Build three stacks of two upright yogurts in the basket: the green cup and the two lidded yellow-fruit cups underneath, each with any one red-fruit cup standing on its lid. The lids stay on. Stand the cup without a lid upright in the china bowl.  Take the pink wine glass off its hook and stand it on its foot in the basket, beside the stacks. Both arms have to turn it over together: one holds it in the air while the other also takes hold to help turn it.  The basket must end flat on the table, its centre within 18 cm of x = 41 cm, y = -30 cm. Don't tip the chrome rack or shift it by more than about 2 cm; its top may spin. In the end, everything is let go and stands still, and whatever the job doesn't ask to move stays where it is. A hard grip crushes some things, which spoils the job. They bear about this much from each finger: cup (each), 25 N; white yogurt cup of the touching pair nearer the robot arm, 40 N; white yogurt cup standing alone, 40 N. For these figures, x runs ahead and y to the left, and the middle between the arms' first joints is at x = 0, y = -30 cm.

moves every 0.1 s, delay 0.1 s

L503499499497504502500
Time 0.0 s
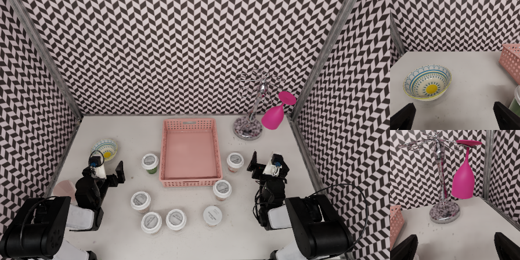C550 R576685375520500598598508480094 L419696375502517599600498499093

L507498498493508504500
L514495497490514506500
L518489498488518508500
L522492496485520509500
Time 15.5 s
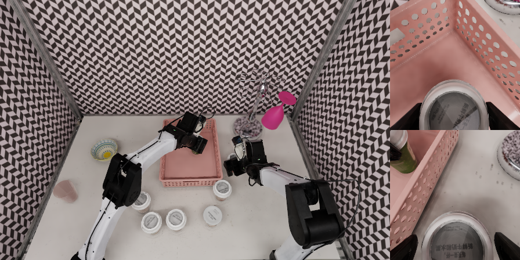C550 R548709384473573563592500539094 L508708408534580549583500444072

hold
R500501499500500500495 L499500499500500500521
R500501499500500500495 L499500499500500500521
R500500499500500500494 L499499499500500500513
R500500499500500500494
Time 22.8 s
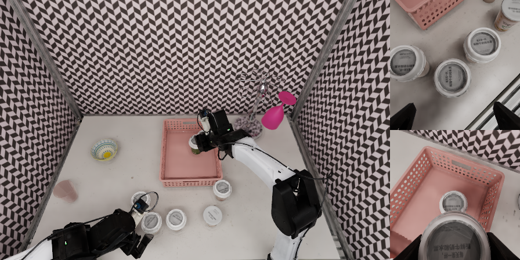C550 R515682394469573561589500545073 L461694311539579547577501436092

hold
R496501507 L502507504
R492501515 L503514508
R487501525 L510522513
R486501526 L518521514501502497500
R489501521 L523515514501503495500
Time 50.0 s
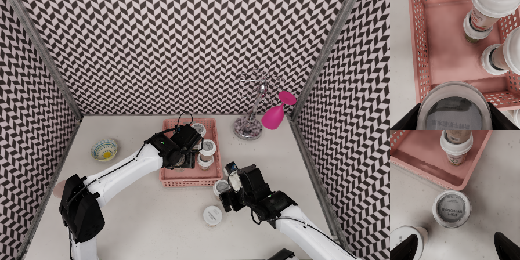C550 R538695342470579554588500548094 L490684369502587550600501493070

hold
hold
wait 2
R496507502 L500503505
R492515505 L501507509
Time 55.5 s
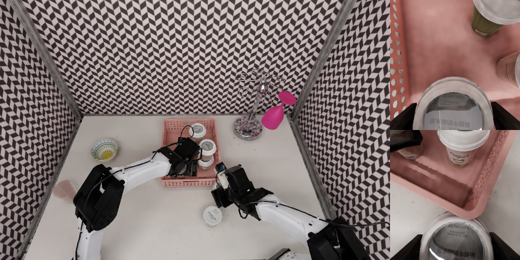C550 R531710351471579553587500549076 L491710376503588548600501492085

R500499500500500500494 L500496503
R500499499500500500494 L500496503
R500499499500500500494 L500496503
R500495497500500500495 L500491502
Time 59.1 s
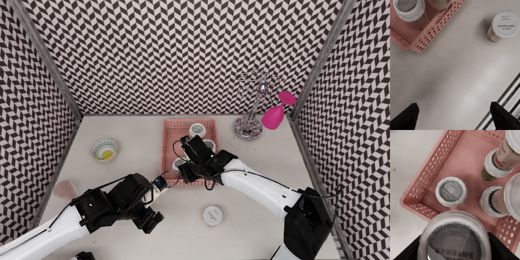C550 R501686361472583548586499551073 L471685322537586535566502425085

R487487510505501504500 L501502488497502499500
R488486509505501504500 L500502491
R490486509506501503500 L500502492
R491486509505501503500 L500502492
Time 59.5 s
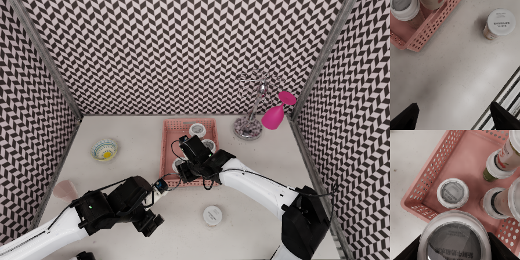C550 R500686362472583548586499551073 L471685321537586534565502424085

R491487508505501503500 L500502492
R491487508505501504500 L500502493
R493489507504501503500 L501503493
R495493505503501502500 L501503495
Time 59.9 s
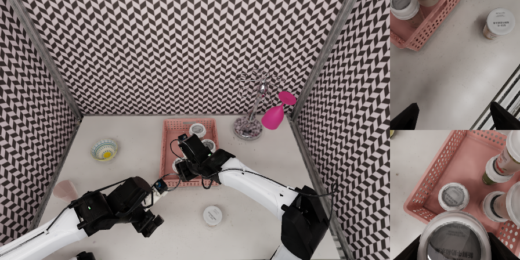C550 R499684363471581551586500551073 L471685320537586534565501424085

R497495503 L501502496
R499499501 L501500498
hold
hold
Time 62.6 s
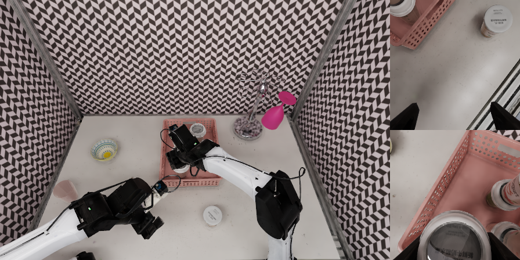C550 R490688377470579553587500549073 L471686319538587532565500424085

hold
hold
hold
hold
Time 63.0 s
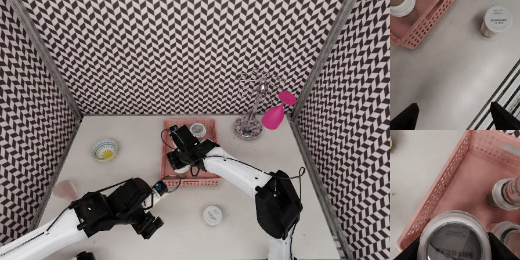C550 R490688377470580552586500551073 L471686319538587532565500424085

hold
hold
R500499500500500500522
R500499500500500500522
R501499499500500500513
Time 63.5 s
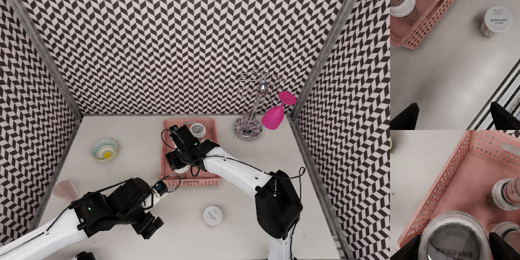C550 R490688377469579553586500551093 L471686319538587532565500424085

hold
R500485500501500501500 L504500501
R498470501503500502500 L507500501
R497459502504500504500 L510500501
R508453499505501503500 L513500503
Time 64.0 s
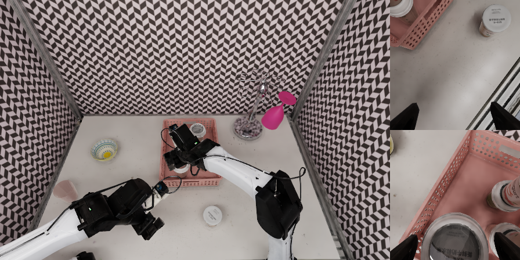C550 R489684378468578554586500551094 L472686318538587531563500423085

R521454495505502502500 L515499505501499499500
R525462492504502501500 L514498506
R534470495505503501500 L515498507503499499500
R540483496505503500500 L517498508503499499500
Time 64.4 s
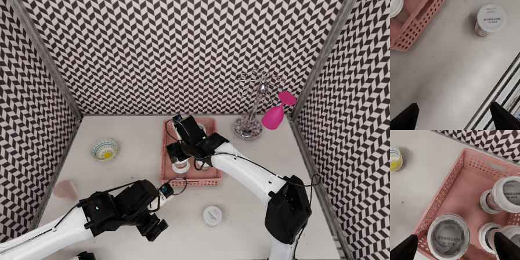C550 R494672378466573559587501549094 L476687317538588529562499422085

R532495497503502498500 L514498508502498499500
R531495501505502500500 L515498508502498498500
R530493503508501502500 L516498508502498498500
R537493503510501503500 L519498508503499498500
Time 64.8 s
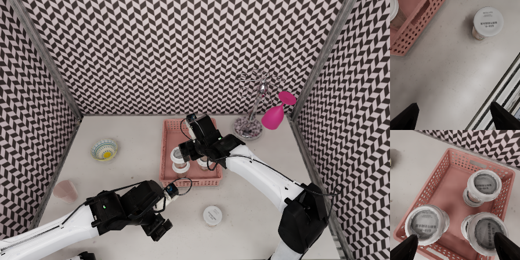C550 R506674377470573562589498546094 L479687318538588529561499421085

R540487507512502505500 L520498508503499499500
R537483510514501506500 L520498508503499498500
R534484510514500506500 L521498508502498498500
R533485510515500506500 L520499508502498498500
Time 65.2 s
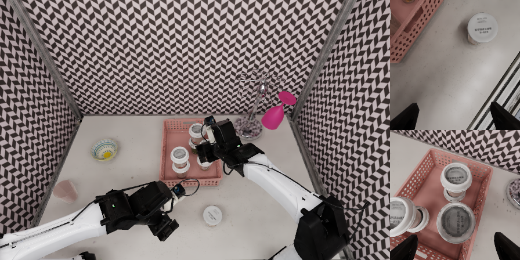C550 R521674379472567569591496541094 L484688318539588528560499420085

R533486510515500506500 L521499508502499499500
R533485510516500506500 L521499508502499499500
R532483511516500507500 L521499508502499499500
R532482511517500507500 L520499507503498498500
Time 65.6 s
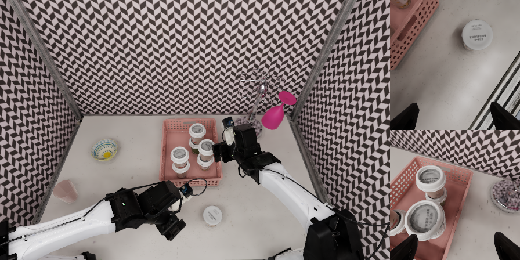C550 R535674382473558576593496536094 L490688318539588527559499419085

R532482511518500507500 L520499507503498498500
R532483510518500506500 L520499507502498499500
R531482510518499506500 L521498508
R531482510518499506500 L521498507502498499500
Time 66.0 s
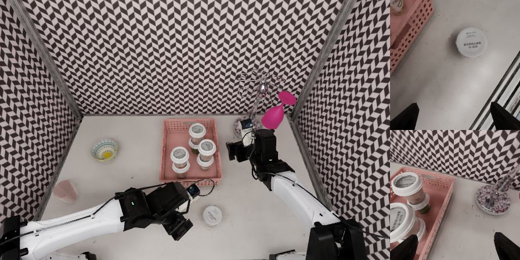C550 R550674385474546585595497530094 L496688319539588527558499419085

R531483510518499505500 L520499506
R531484509518499505500 L520499506
R531486510517498505500 L520500506502498499500
R531490510516498504500 L520500507
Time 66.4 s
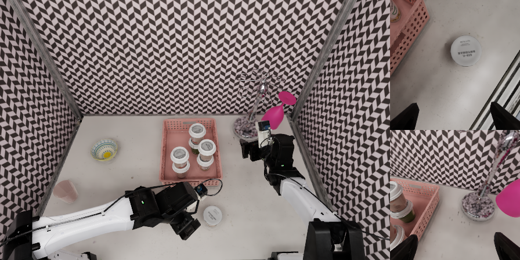C550 R564673388476532592597498526094 L501688319540588527558499418085

R531495510514498504500 L520500506
R530499509513498503500 L520500507502499499500
R531498509513498503500 L520501507
R531499509513498503500 L520503507
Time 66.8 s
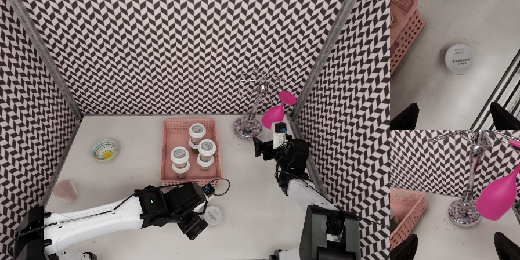C550 R578675391478522595597498523094 L506688319540588527557499418085

R531499509512498504500 L520504507
R529501508511498504500 L518506507
R525501506510497504500 L516506508502498499500
R519499505510497503500 L513506508502498499500
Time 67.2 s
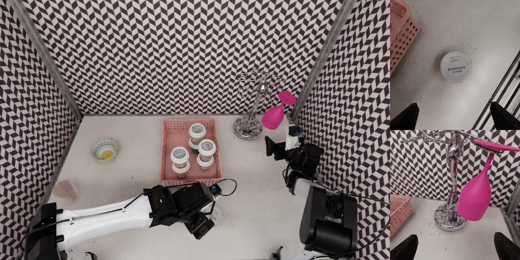C550 R590678394480513597598499520094 L511690319540588527556499417085

R514498505509497503500 L511506508502498499500
R509497505508498502500 L509506508502498499500
R508497504507498502500 L508506508502498499500
R507497504506498502500 L507506507
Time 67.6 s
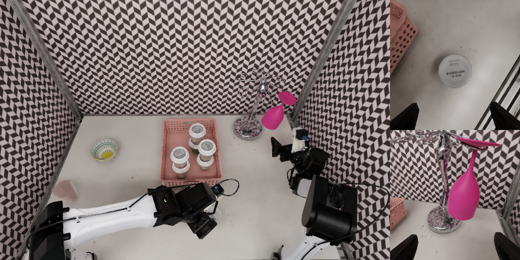C550 R595680395479508598598500521094 L512691320540587527556499417085

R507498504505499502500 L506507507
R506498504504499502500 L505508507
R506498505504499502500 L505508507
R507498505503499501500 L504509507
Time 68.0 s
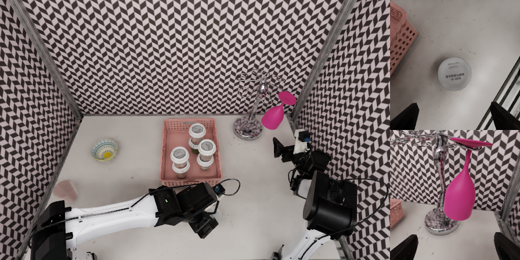C550 R598681395479504598598500521094 L514691320541587527556499417085

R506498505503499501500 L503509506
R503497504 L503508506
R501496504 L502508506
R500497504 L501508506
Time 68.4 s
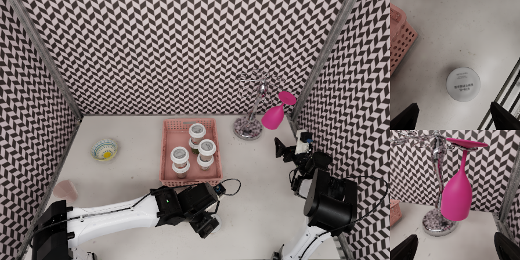C550 R599681395479502598598499521094 L514692321542587527556499417085

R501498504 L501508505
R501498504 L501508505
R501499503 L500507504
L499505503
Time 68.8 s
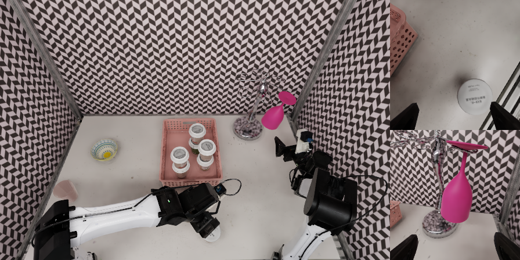C550 R599681396478501598598500522094 L515693321541587528557500418085

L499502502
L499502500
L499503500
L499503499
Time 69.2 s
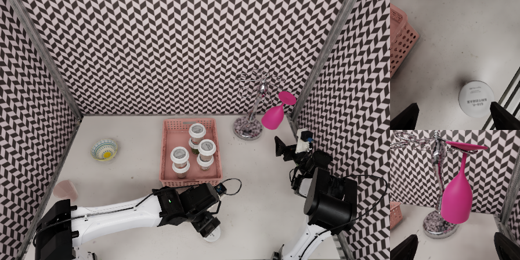C550 R599681396478501598598500522094 L515693322541586529558500418085

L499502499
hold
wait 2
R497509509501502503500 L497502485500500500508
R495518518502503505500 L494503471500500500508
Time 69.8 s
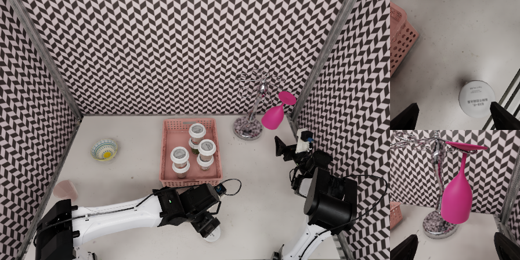C550 R599681397478500598598500522094 L515694321540587529558500419088

R496518517502503505500 L494502472500500500505
R493517520503504506500 L495493469
R494510522506505506500 L495487469502498496500
R496504519506505505500 L494488476502498496500
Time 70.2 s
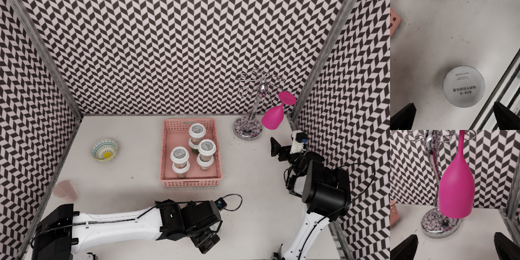C550 R597689403480499598598507520094 L513698310538588528557502418092

R495507523506506507500 L502499488501498496500
R495505528507508509500 L509511504501497497500
R496501532506507507500 L514520512501497497500
R497500528504505505500 L517527514
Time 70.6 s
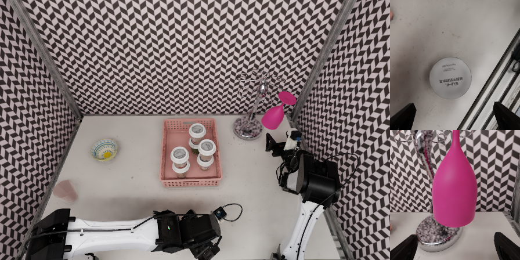C550 R595694412484494598598513517094 L514701306539588528556501417092

R500494526502504502500 L515525514
R502494525501504501500 L514517512
R498501523498503502500 L513509510501500496500
R496508520496502502500 L511505507501501497500
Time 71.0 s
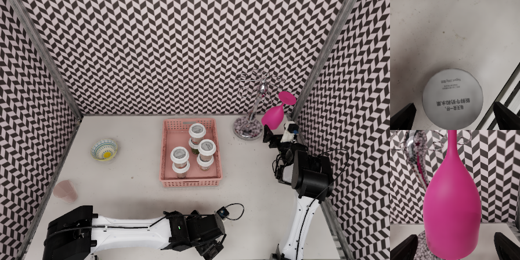C550 R595689420486487598598512516094 L518709310539588529559501419092

R495512517495502502500 L508504505
R497512514495502502500 L505504504
R497511512496502502500 L504503504
R497510509496501502500 L503502504
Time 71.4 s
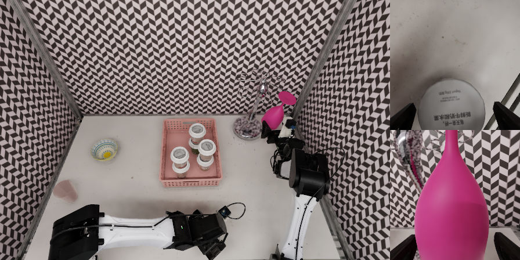C550 R594689425486488598598513515094 L519711311540587530559501419092

R497509509496501501500 L502502502
R496508509496501501500 L501501501
R495508510497501501500
R495509508497501501500
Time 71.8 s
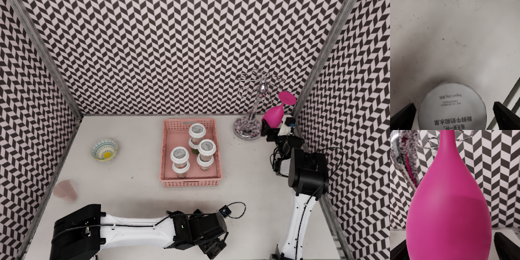C550 R594689427486489598598513515094 L520711311540587530559501419092

R496511505497501501500
R497510502496501501500
R498508502497501501500
R498507502497501501500
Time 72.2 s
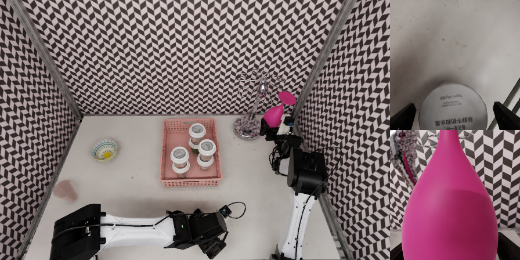C550 R594690428486489598598513515094 L520711312540587530558501419092

R498506502
R498506502
R498504501
R499502501
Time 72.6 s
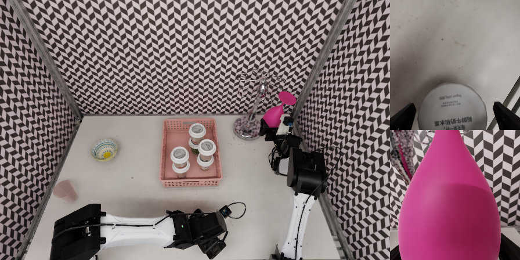C550 R593691428487491599598514514094 L520711311540587529557501418092

hold
hold
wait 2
R500500500500500500495 L500500501500500500495
R500500500500500500495 L500500501500500500495
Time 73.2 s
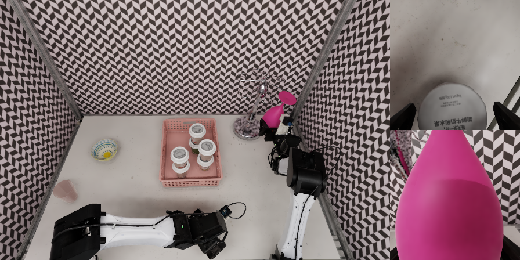C550 R593692429487492599598515514092 L520711311540587529558501418091

R500500500500500500494 L500500500500500500494
R500500499500500500494 L501500500500500500494
R500499499500500500494 L501500499500500500494
R500499499500500500494 L501500499500500500494
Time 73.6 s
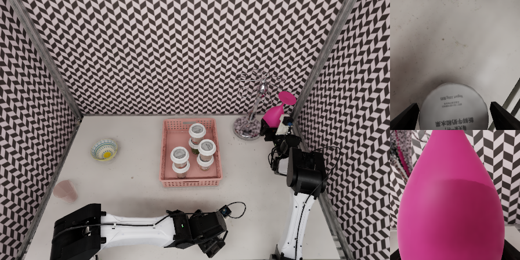C550 R593692429487492599598515514084 L520712312540587529558501418083

R500500499500500500494 L501499500500500500494
R500499499500500500495 L501498500500500500494
R500499500500500500495 L501498500500500500494
R500499500500500500507 L501498500500500500494
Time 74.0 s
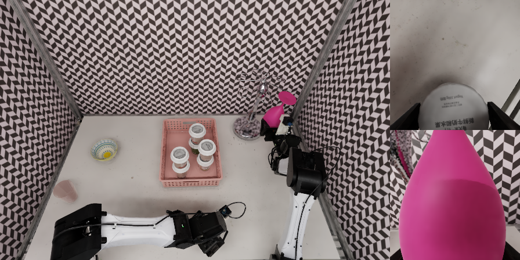C550 R593692429487492599598515514082 L520712312540587529558501418074

L501498500500500500494
L501498500500500499494
R499496499 L500483500500499500494
R499493499 L499468501500499500494
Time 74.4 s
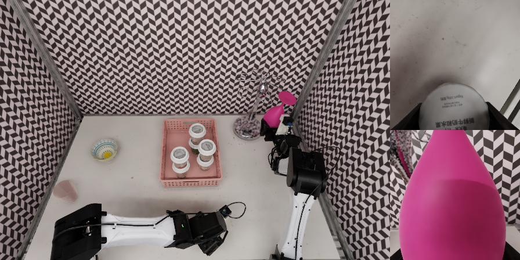C550 R593692429487492599598515514082 L520712312540587529558501418068

R499493499 L499467501500499499495
R499490499 L489467509501495497495
R500487499 L475470515501491497507
R500486500 L466472522501488497500
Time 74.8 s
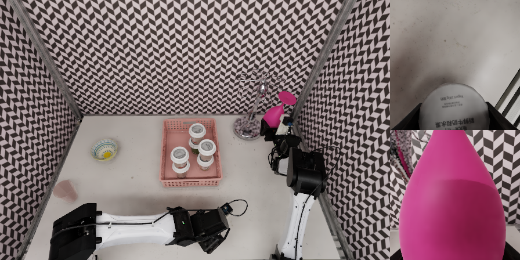C550 R593692429487492599598515514082 L518706313538588529559501420067

R500485500 L460477525501486498500
R500486500 L457484525501487499500
R499486500 L457487524501487499500
R499486500 L457488524502488499500
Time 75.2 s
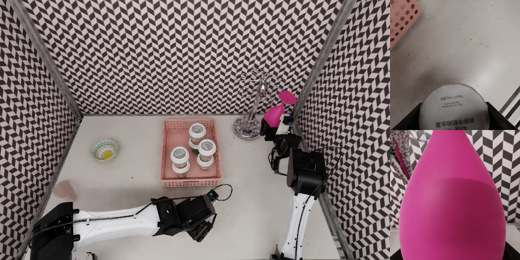C550 R594692429488493599598515513082 L506701321534588533569500428067

R499486500 L459487524502488498500
R499485500 L460487524502489498500
R499486500 L460487523502489499500
R499486499503500499500 L460488522502490499500
